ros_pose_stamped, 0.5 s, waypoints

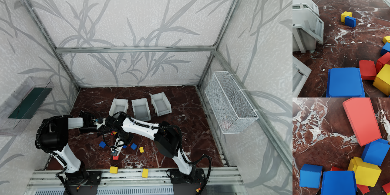R 175 68 87, -10 7 -99, 44 90 2, 31. L 283 169 79, 9 -96 -28, -100 -10 1, 31. Camera -109 -68 886, 63 0 -78, -2 -100 -1
right_pose: {position: {x: 0.1754, y: 0.0682, z: 0.0872}, orientation: {x: -0.224, y: -0.973, z: -0.023, w: 0.055}}
right_gripper: {position: 0.0307}
left_pose: {position: {x: 0.2826, y: 0.1691, z: 0.0786}, orientation: {x: 0.594, y: -0.536, z: 0.443, w: 0.405}}
left_gripper: {position: 0.0307}

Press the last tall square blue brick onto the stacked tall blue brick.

right_pose: {position: {x: 0.2165, y: 0.0838, z: 0.1397}, orientation: {x: -0.380, y: -0.860, z: -0.152, w: 0.305}}
right_gripper: {position: 0.0000}
left_pose: {position: {x: 0.2827, y: 0.1691, z: 0.0786}, orientation: {x: 0.594, y: -0.536, z: 0.443, w: 0.406}}
left_gripper: {position: 0.0000}
